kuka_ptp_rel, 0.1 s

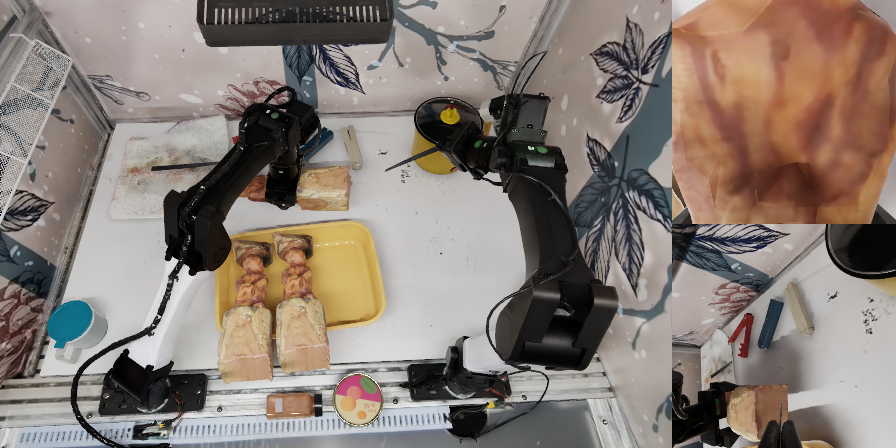R joints -10 82 76 -38 -32 34, 401 -283 264, 69 43 -58, -19 -67 -72, 1. L joints -33 147 148 -88 -5 -114, 427 45 89, 10 5 -99, 99 -14 9, 78. Camera -129 -45 883, 50 -3 -86, -4 -100 1

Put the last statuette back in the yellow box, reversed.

R: GRIP(0.0)
L: PTP_REL {A1 0.01, A2 0.62, A3 0.97, A4 -0.51, A5 0.05, A6 -0.24}
L: GRIP(37.1)
